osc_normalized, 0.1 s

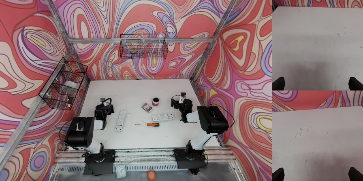R 415 -310 77, 93 1 -37, -2 -100 -7, 89. L 369 308 72, 89 7 -46, 7 -100 -1, 89. Camera -141 57 891, 64 -1 -77, -2 -100 -1

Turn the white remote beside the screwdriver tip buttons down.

[0.000, 0.000, 0.000, 0.000, 0.000, 0.000, -1.00, -0.004, -0.077, 0.007, -0.015, 0.060, -0.033, -1.00]
